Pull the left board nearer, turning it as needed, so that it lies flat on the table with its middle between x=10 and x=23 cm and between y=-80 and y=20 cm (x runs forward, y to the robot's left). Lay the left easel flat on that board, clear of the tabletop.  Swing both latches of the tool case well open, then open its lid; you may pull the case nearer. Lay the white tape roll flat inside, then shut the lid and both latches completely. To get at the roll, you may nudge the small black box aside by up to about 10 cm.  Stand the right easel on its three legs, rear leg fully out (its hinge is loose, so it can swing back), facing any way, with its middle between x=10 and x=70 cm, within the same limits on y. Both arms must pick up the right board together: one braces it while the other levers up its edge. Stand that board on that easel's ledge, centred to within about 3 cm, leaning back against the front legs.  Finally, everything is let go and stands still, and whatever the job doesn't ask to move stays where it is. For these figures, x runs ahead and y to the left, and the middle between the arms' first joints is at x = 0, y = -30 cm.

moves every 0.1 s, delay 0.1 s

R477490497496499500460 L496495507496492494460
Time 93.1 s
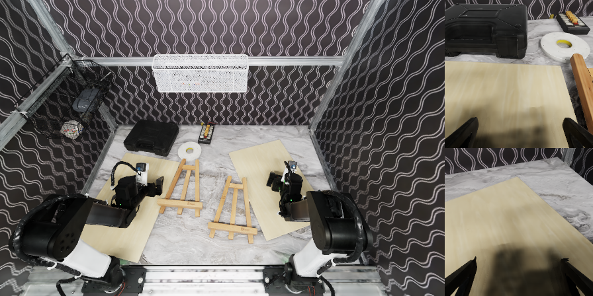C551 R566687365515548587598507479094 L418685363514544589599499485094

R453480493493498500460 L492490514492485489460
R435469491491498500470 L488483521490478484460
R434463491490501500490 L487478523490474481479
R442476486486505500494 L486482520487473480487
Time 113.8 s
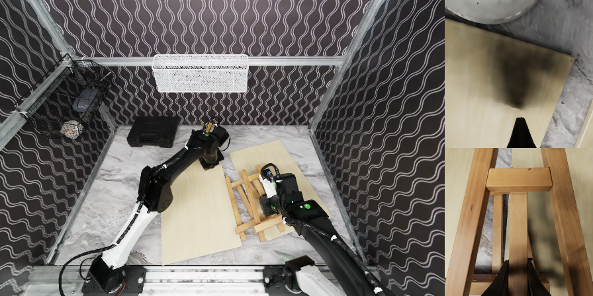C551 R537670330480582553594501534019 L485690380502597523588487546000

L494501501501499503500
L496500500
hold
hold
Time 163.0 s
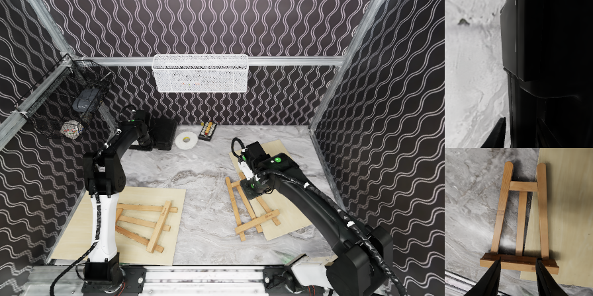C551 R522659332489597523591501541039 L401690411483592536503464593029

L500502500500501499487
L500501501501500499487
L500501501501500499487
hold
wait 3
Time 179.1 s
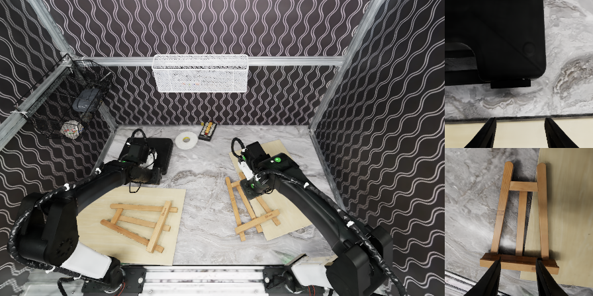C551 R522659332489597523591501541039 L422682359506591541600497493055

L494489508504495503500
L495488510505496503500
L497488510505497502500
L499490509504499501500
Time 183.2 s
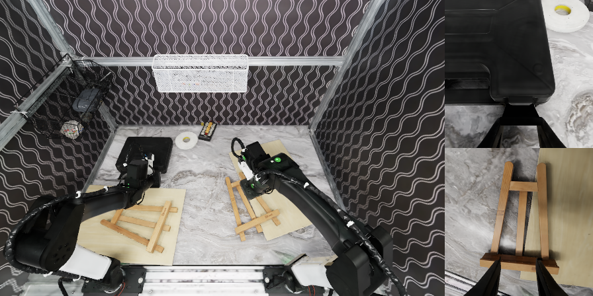C551 R522659332489597523591501541039 L420685367502564577600499497039

L499504493521499500490
L500503495515499500490
L500501496509499500490
L500501495503499500490
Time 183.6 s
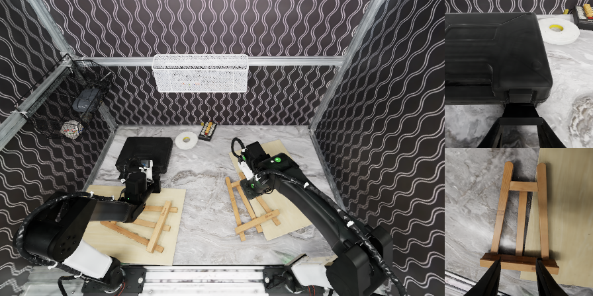C551 R522659332489597523591501541040 L420686366503549587600499497039

L500501495
L500501494501499500514
L500501495501499500514
L500501495501499500510
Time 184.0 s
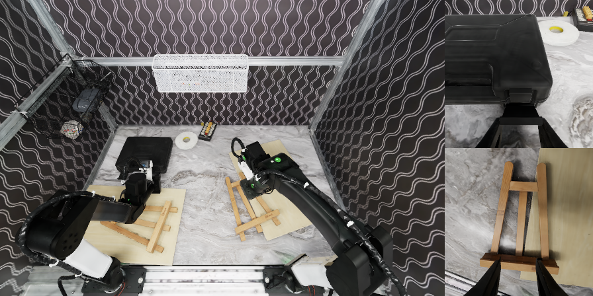C551 R522659332489597523591501541040 L420686366502548588600500498046

L500501497
hold
hold
L500491499496500500500
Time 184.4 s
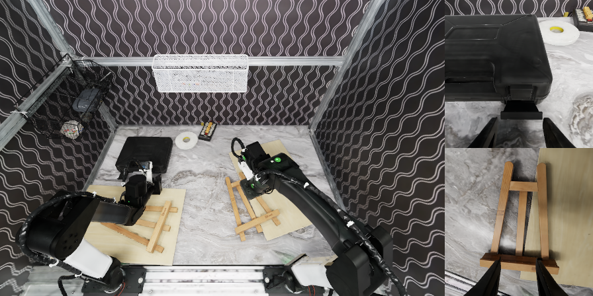C551 R522659332489597523591501541040 L420686365501547588600500498051

L500482499493500500500
L501472501491500500500
L501466503491500499500
L500482499490501500500
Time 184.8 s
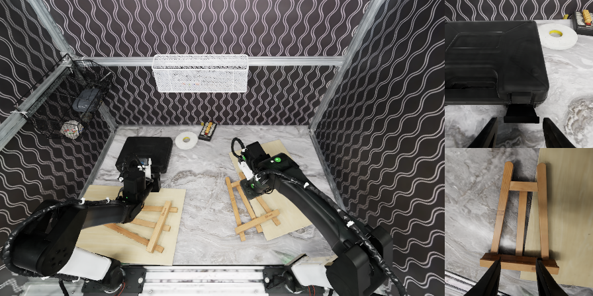C551 R522659332489597523591501541040 L420680366501549587600500499051

L499500494490501501500
L500512500485501501464
L501510511482501500464
L502504514486501499481
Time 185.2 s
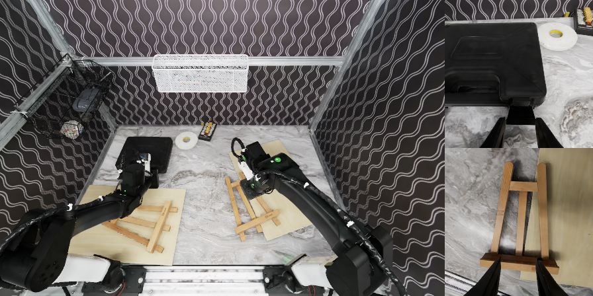C551 R522659332489597523591501541040 L420677366500556583600501499026

L500505506490501499500
L498516494492501499500
L499521494493501499500
L499523494495501499500
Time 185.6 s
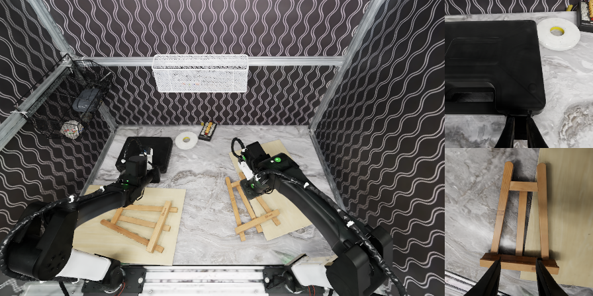C551 R522659332489597523591501541040 L421677370500561579600501499016

L498525494496501499500
L499521493
L499517493
L499520489
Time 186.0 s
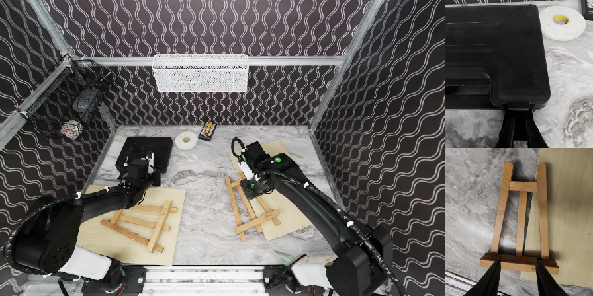C551 R522659332489597523591501541040 L421683368501562578600501498016

L499524486496500499500
L499521488496500499500
L499516491495500500500
L499511494496501500500
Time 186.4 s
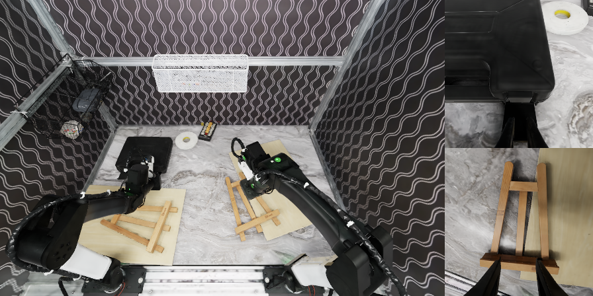C551 R522659332489597523591501541040 L420686366501562579600500499016

L499509495496501500500
L499509495496501500500
L500509495496501500500
L500509494496501500500
L500508495496501500500
L500507495497500500500
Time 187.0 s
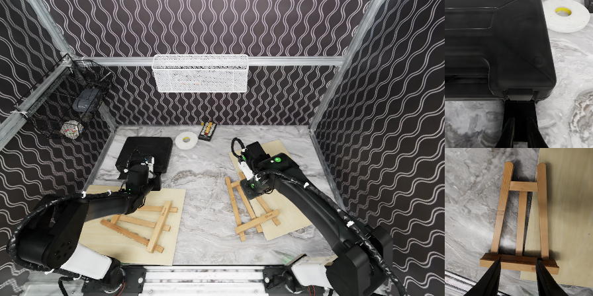C551 R522659332489597523591501541040 L420687366501562578600500499016

L501506496497501500500
L500505496
L499503497
L500502498
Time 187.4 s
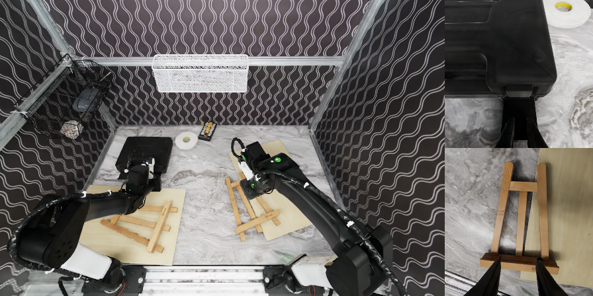C551 R522659332489597523591501541040 L420688365501564577600500498016

hold
hold
hold
hold
